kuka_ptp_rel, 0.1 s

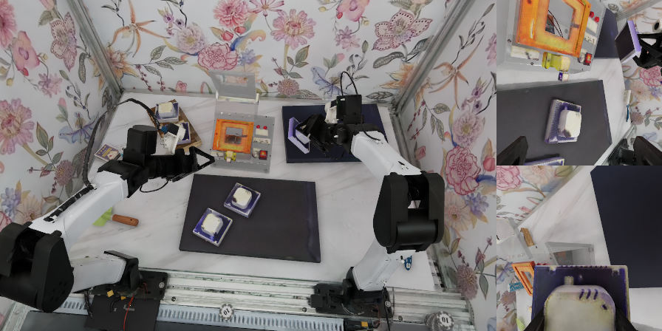R joints 8 100 74 -21 -27 39, 448 -166 163, 54 53 -65, -13 -71 -69, 51. L joints -12 70 44 -15 38 -35, 298 133 177, 45 -73 -51, -14 -63 77, 94. Camera -149 -29 865, 55 4 -83, 7 -100 1

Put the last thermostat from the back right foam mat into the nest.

R: PTP_REL {A1 1.44, A2 -0.71, A3 -1.73, A4 2.56, A5 0.29, A6 3.19}
R: GRIP(34.7)
L: PTP_REL {A1 1.42, A2 1.83, A3 0.79, A4 2.56, A5 2.56, A6 -2.50}
L: GRIP(93.8)
